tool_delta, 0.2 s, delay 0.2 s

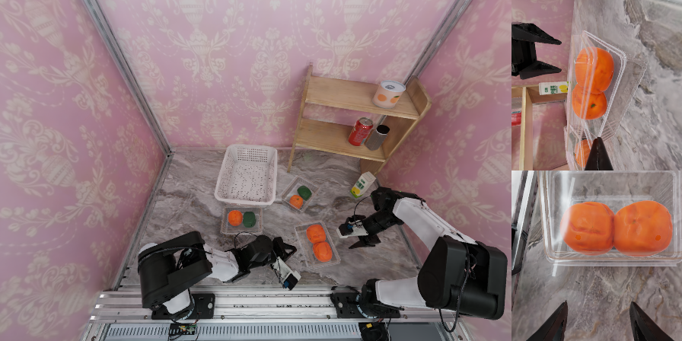R 346 705 250, -44 89 -10, -19 1 98, 60. L 136 721 215, 87 40 29, -32 91 -27, 0. Camera 798, 0 77 63, 100 0 0

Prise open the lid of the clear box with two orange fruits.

R500500500 L508502502492513518500
